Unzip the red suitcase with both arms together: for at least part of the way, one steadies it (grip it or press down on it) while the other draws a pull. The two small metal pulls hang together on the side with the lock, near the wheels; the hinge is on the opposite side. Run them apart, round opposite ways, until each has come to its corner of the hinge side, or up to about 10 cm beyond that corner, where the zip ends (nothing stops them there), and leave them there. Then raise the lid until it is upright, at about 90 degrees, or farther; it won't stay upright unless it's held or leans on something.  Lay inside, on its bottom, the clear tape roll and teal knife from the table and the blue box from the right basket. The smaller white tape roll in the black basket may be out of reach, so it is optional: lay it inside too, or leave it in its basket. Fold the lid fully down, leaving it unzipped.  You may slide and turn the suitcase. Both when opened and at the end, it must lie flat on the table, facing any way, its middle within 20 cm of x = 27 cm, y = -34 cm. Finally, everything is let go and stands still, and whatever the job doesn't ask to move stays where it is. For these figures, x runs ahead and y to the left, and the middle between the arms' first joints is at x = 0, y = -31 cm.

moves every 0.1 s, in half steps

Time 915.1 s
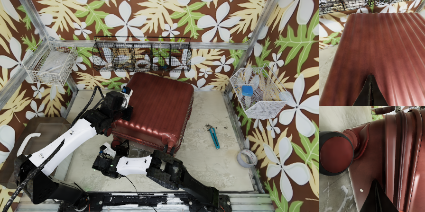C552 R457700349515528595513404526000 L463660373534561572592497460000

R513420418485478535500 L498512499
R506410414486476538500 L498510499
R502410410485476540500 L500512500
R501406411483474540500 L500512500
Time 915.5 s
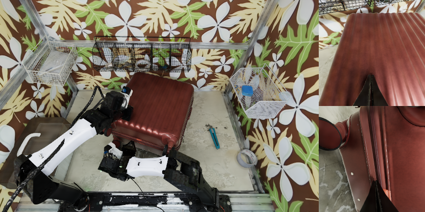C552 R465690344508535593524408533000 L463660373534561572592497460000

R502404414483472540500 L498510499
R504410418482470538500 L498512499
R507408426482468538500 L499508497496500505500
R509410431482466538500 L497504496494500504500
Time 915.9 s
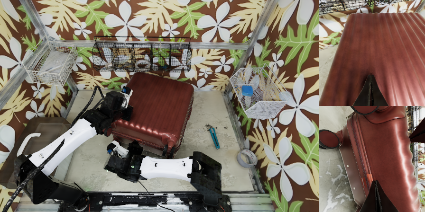C552 R472678339497543590535416541000 L463660373533561572592497460000

R509416435483466534500 L495502496493500505500
R515418450486466533500 L495492497494500504500
R521420461486466533500 L498482499
R528422469488466534500 L501474503
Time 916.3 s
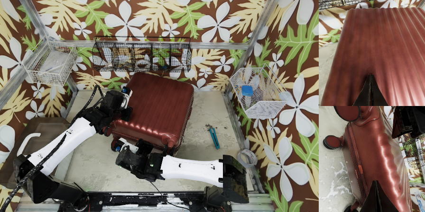C552 R480668337485548586541424550000 L462660371532566568592497460000

R530418475487464536500 L504462506502498501500
R526418475486460538500 L506450512505498498500
R521424475487458536500 L505440518511496496500
R522428473487456536500 L509436513515494492514
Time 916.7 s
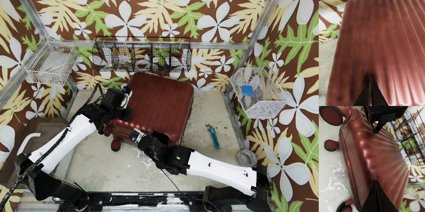C552 R491660340474551582549433556000 L460660369529571564592498460000

R523436471488454534500 L519430507520492490510
R517444468489454532500 L524424510524490487508
R520450468493458532500 L542428491525490485523
R522454468495460533500 L552430476527490482524
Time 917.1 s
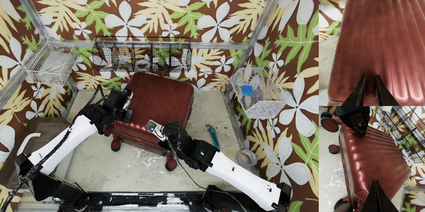C552 R504652344461552576554446564000 L461660364523574563593502463028

R521458470496464531500 L557434470526490479513
R525460472500470531500 L559438464526492479524
R525464472502472532500 L557442465524490478524
R523472471504474529500 L556444467524490478513
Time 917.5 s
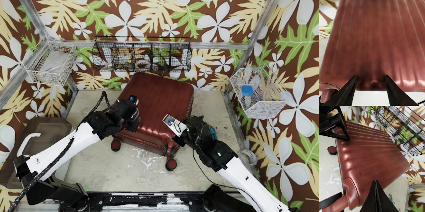C552 R518651347457550575562456565000 L468659354522573564593504464057

R524474474508474530500 L563450462520490476519
R524478474509474531500 L565454458520490476518
R510480474510474529500 L559456464518492476510
R503480475515472529514 L564454469519490474500
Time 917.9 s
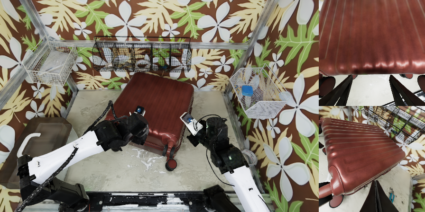C552 R532654349457548576571467562002 L475662342520576562592507461075

R500484478519472529505 L569444478524486469500
R497484479521472526500 L569438487525484466500
R496492480522472524500 L578436480526486464500
R489496481524468525507 L583434480526484459500
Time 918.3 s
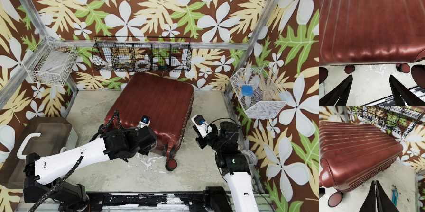C552 R540658349455545577577476559001 L479666333517578561592510462075

R485502481523468522507 L586430484527484458500
R478512481524466520514 L591434482524486456500
R469520481524462520511 L593436483524486456500
R468526480523460518506 L595440482522488455500
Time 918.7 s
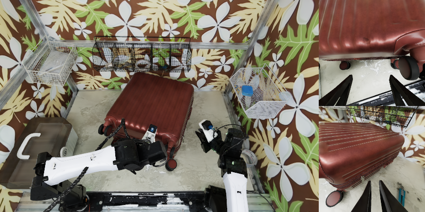C552 R546668348450540577580487559015 L486668325515577562592512463075

R464530478524458518511 L600446477519490456500
R455532478527454518511 L601450475519490456500
R451536476527452518506 L603450476517490455500
R450508480528456511500 L587446491517490455500
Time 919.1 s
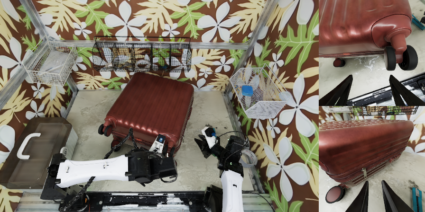C552 R548683347440535572577500564026 L495672316515576563592514462075

R452496484530460508510 L581442497516490454500
R454492484530462506510 L578440500516490454500
R458502482526466506506 L581440497516492454500
R460502481524468505500 L582444495515494456500
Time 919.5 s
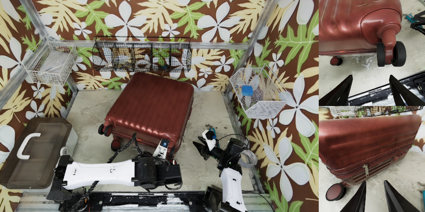C552 R548688346433530568572505569035 L498674312514576564592514463075

R460496483522470504500 L576444499515494456500
R461492484523470502500 L573442504513494455500
R460486485524472501500 L571440505513494455500
R460488485522472500500 L573440506513494455500
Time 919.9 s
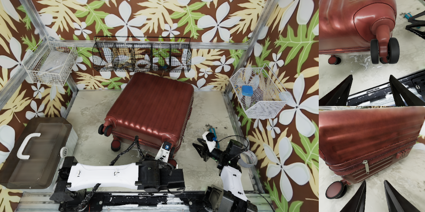C552 R548692346431529566570508571035 L500675310514576564592514464075

R461490484521474502500 L573440506513494455500
R463492484521474502500 L573442504512496457500
R463488484521474502500 L570442507512496457500
R462480486522474500500 L567440508513496455500
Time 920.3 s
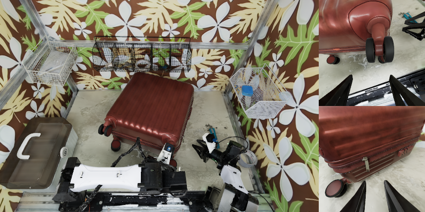C552 R548695346429528565569510572035 L501675309514576564592514464075

R460474485523476498500 L564438511513496455500
R462474486523476498500 L563438513513496455500
R462474486521478497500 L563438513512496457500
R463474484521478497500 L562438514512496457500
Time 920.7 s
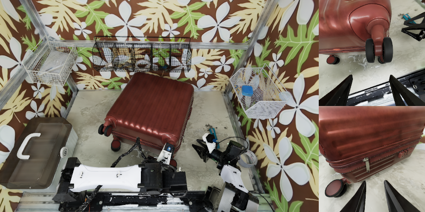C552 R548694346428526565568508573035 L502675309514575565592513464075

R467478486517480497500 L559444511511496459500
R474484490512486499500 L551458509508496464500
R487494494504492500500 L542472505505498471500
R495498497 L534478503502500477500
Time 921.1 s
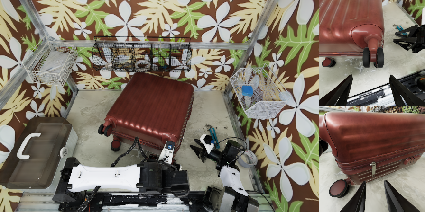C552 R543691344423522560562501579035 L506670311521570568594505466075

L528484502500500482500
L520486501500500487500
L512490499500500491500
L504496500
